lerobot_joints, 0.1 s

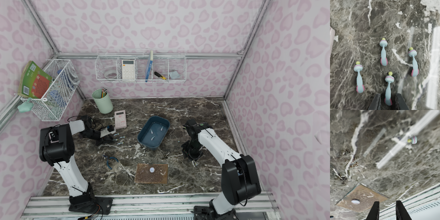R joints 22 93 70 -70 -14 67, 233 -167 95, -15 19 -97, -71 -70 -2, 22. L joints 19 114 68 -44 39 89, 356 309 16, 20 -61 -77, -94 -33 2, 21. Camera -91 -70 877, 64 5 -76, 7 -100 0
{"right_j1.pos": 21.7, "right_j2.pos": 93.2, "right_j3.pos": 69.7, "right_j4.pos": -70.0, "right_j5.pos": -13.6, "right_j6.pos": 66.6, "right_grip.pos": 24, "left_j1.pos": 18.8, "left_j2.pos": 113.9, "left_j3.pos": 68.4, "left_j4.pos": -44.2, "left_j5.pos": 39.4, "left_j6.pos": 88.8, "left_grip.pos": 23}

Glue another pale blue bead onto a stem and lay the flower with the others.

{"right_j1.pos": 17.1, "right_j2.pos": 92.6, "right_j3.pos": 68.8, "right_j4.pos": -70.3, "right_j5.pos": -14.5, "right_j6.pos": 82.5, "right_grip.pos": 25, "left_j1.pos": 19.5, "left_j2.pos": 111.4, "left_j3.pos": 70.1, "left_j4.pos": -48.4, "left_j5.pos": 39.3, "left_j6.pos": 89.0, "left_grip.pos": 23}
